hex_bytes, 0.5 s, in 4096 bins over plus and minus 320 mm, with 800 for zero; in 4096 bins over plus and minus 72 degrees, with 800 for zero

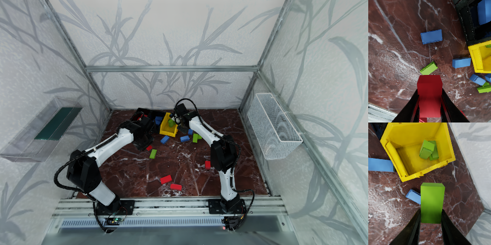R 6 737 568, -5 88 48, 56 -37 74, 31. L -230 755 431, -1 98 22, 69 -15 71, 31. Camera 881, 0 77 63, 100 0 0

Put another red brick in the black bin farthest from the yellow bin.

A0B7D898167A8AB817E81B399C48D16D486C5F7E7D
